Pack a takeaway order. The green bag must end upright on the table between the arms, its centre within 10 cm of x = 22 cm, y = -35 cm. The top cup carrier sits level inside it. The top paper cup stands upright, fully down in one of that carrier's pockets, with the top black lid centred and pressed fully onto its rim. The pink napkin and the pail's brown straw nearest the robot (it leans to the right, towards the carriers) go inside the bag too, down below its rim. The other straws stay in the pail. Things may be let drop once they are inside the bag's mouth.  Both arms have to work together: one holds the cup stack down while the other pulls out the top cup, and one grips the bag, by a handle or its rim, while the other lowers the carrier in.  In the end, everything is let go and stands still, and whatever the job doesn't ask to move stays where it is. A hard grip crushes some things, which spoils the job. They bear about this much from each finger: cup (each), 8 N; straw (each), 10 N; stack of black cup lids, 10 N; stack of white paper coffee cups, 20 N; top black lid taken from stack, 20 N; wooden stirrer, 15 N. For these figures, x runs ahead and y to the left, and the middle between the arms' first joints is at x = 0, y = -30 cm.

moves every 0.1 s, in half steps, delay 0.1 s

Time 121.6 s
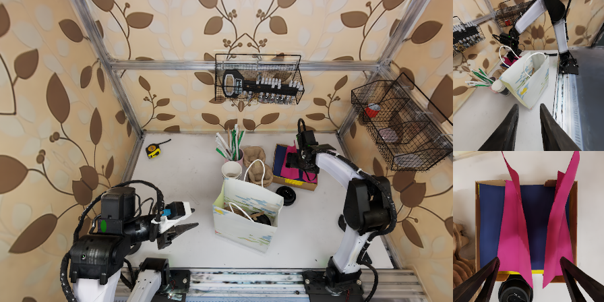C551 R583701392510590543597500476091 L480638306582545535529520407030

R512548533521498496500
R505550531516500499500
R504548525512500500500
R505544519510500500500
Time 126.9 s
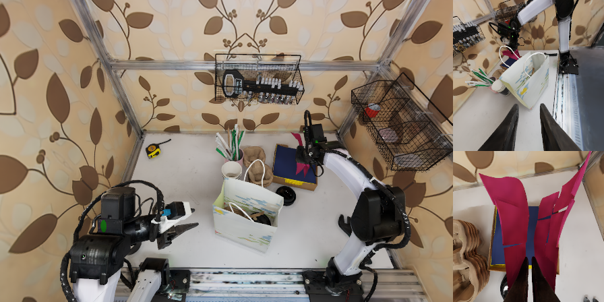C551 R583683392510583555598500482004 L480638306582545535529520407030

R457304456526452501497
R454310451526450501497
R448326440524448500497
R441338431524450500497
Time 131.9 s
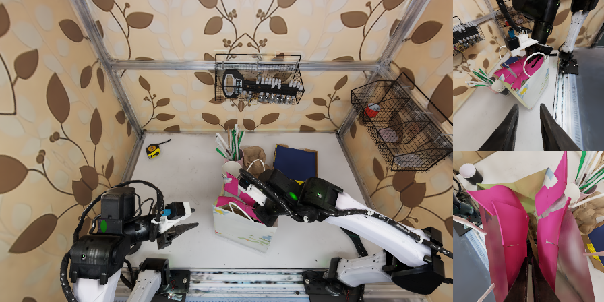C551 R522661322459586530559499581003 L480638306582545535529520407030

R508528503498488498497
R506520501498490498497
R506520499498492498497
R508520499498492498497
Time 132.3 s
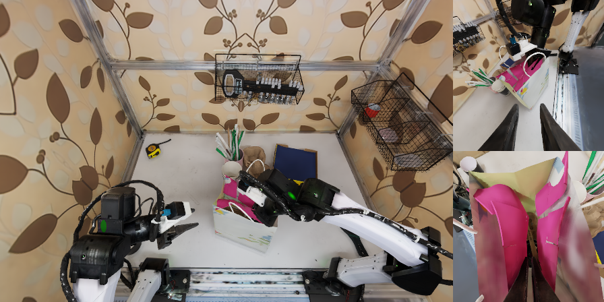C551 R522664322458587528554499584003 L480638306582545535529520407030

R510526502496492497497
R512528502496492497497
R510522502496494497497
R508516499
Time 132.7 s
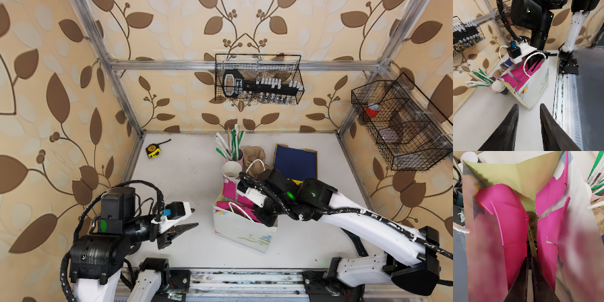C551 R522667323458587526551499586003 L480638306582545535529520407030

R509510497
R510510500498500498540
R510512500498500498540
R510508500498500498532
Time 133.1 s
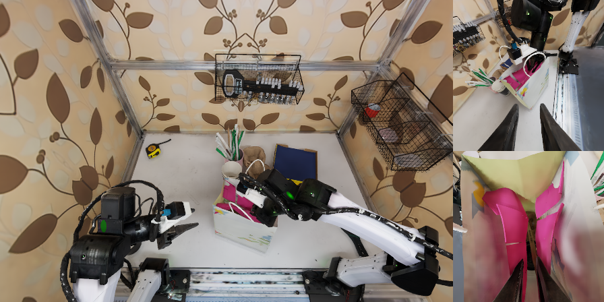C551 R522668323458587525549499587029 L480638306582545535529520407030

R509504497498500500508
R504498499
R505498497
hold
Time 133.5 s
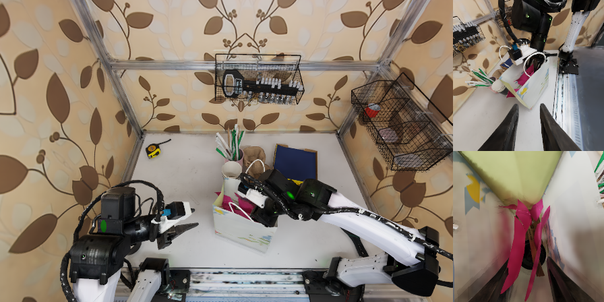C551 R523669323458587524549500587049 L480638306582545535529520407030

hold
hold
hold
hold
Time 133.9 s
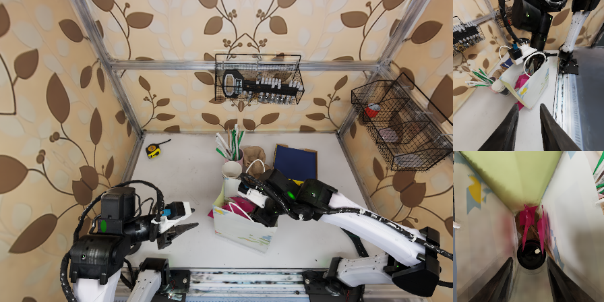C551 R523668323458587524549500587049 L480638306582545535529520407030

hold
hold
hold
R507484497500498500500
R511466498502496502500
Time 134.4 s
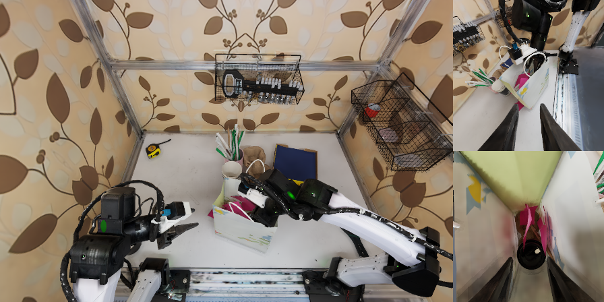C551 R523668323458587524549500587049 L480638306582545535529520407030

R519426495505490507500
R521388496508486514500
R526368490509484518500
R531370485507482516500
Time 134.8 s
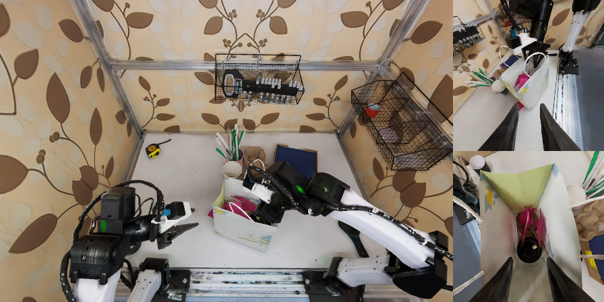C551 R526658323454585524547500588049 L480638306582545535529520407030

R541390489504484511500
R547408498503490507500
R569452537500512502500
R585490570498530500500
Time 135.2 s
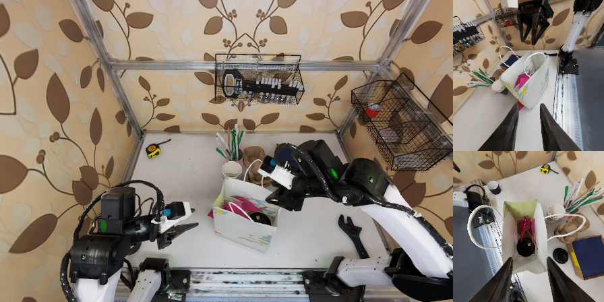C551 R533637325444578529545499590049 L480638306582545535529520407030

R597516596496546497500
R598514603498550502500
R574506584502540502500
R553500570503530505500
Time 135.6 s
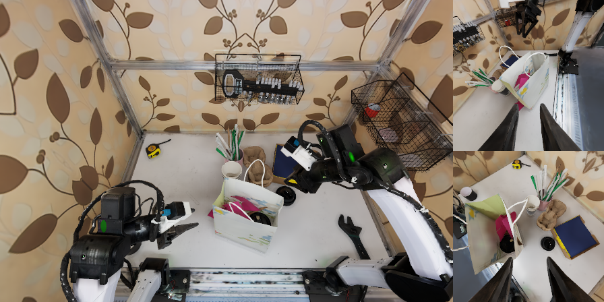C551 R550638340455579541567500574049 L480638306582545535529520407030

R521498544503514505500
R501500529504504503500
R492502521
R489502518
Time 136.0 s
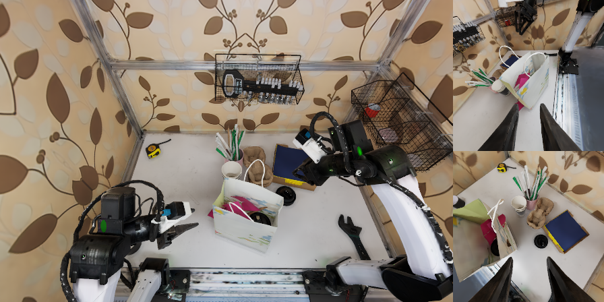C551 R556638344459578546574500567049 L480638306582545535529520407030

R489502516
R489502516
R489502514
R492500509
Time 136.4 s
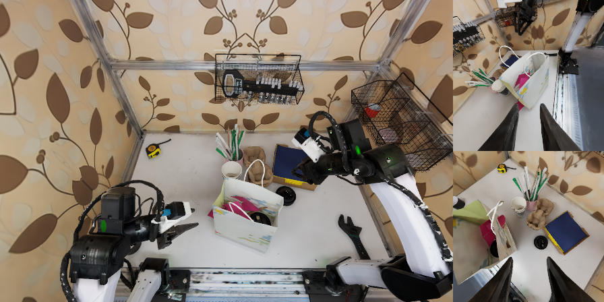C551 R555638346458578546574500567049 L480638306582545535529520407030

R495498503
hold
hold
hold
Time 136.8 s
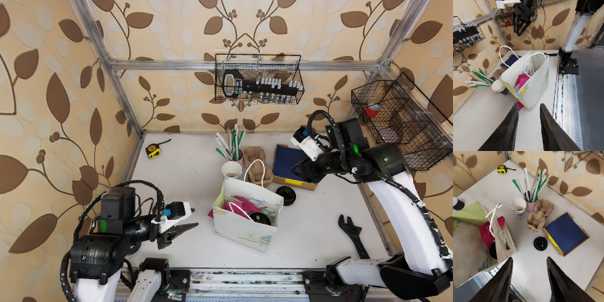C551 R555638347458578547574500567049 L480638306582545535529520407030

hold
hold
hold
hold
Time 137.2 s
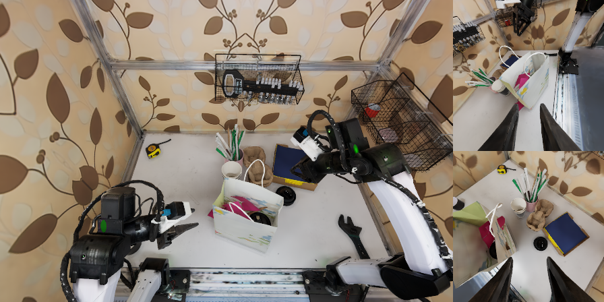C551 R555638347458578547574500567049 L480638306582545535529520407030

hold
hold
hold
hold
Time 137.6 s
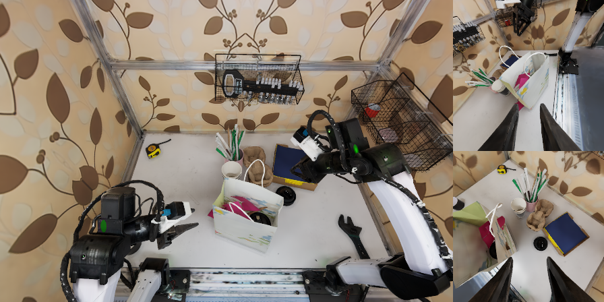C551 R555638347458578547574500567049 L480638306582545535529520407030

hold
hold
hold
hold
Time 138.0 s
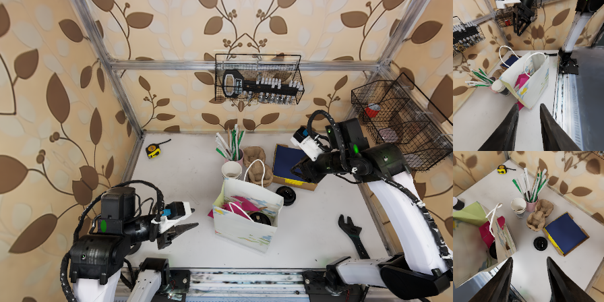C551 R555638347458578547574500567049 L480638306582545535529520407030

done
